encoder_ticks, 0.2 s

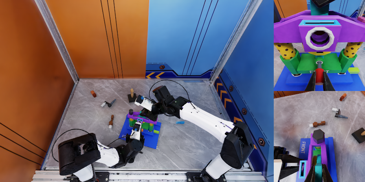R joints 40 94 77 -33 -24 -24, 288 27 196, 20 69 -70, 96 -28 0, 10. L joints -66 92 21 47 -48 -18, 242 45 92, 92 -27 -27, -29 -96 0, 14. Camera -135 49 872, 66 1 -75, 1 -100 -1
2507,3117,2926,1674,1774,1770,10,1292,3093,2283,2586,1501,1838,14

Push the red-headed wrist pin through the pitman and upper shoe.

2507,3117,2926,1674,1774,1770,0,1310,3109,2294,2601,1519,1851,0
